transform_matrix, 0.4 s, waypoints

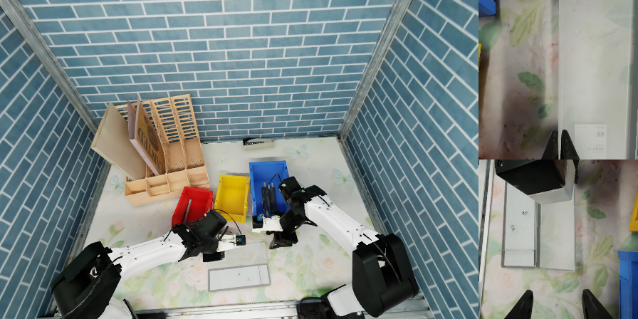R 213 -141 98, -16 50 -85, 99 4 -16, 45. L 220 23 34, 20 -36 -91, -98 -3 -20, 2. Camera -61 -36 888, 62 -2 -79, -6 -100 -2
right matrix: 0.051 0.986 -0.160 0.213 0.867 0.036 0.497 -0.141 0.495 -0.164 -0.853 0.098; gripper: 0.045
left matrix: -0.039 -0.980 0.196 0.220 -0.933 -0.035 -0.358 0.023 0.357 -0.196 -0.913 0.034; gripper: 0.002

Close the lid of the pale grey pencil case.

right matrix: 0.049 0.986 -0.160 0.213 0.867 0.037 0.497 -0.141 0.496 -0.163 -0.853 0.098; gripper: 0.046
left matrix: -0.126 -0.824 0.553 0.218 -0.937 -0.084 -0.339 0.023 0.326 -0.561 -0.761 0.069; gripper: 0.000
